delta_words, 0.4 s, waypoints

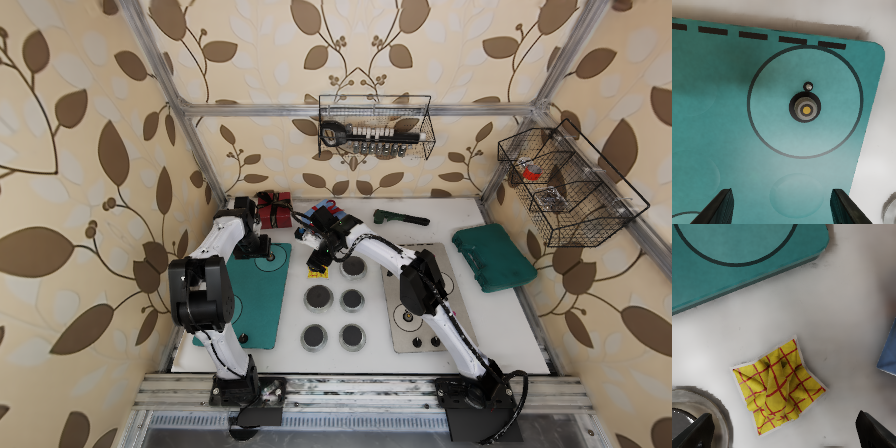R -71 815 509, -38 91 17, 41 0 91, 93. L -272 779 499, -1 98 19, 100 0 6, 62. Camera 888, -1 78 63, 100 1 0

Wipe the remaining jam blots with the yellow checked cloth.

R left 9 down 42 near 4 tipaway 1 close 31 L open 1
